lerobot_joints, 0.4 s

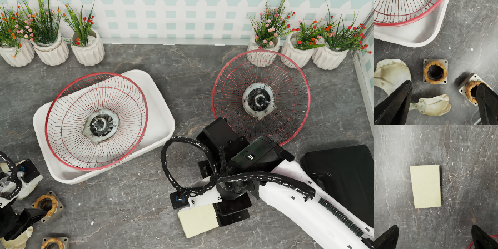R joints 37 97 81 -66 -10 -70, 247 -79 139, -1 21 -98, 96 29 6, 90. L joints 23 71 53 -60 33 72, 244 313 138, 34 -43 -84, -78 -63 1, 74. Camera 72 1 867, 43 -3 -90, -2 -100 2
{"right_j1.pos": 37.4, "right_j2.pos": 96.9, "right_j3.pos": 80.9, "right_j4.pos": -66.1, "right_j5.pos": -9.8, "right_j6.pos": -69.8, "right_grip.pos": 98, "left_j1.pos": 22.8, "left_j2.pos": 71.4, "left_j3.pos": 52.6, "left_j4.pos": -60.4, "left_j5.pos": 32.9, "left_j6.pos": 72.2, "left_grip.pos": 80}

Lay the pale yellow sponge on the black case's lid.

{"right_j1.pos": 37.8, "right_j2.pos": 99.7, "right_j3.pos": 76.4, "right_j4.pos": -62.1, "right_j5.pos": -14.3, "right_j6.pos": -72.9, "right_grip.pos": 99, "left_j1.pos": 22.8, "left_j2.pos": 71.4, "left_j3.pos": 52.6, "left_j4.pos": -60.4, "left_j5.pos": 32.9, "left_j6.pos": 72.2, "left_grip.pos": 81}
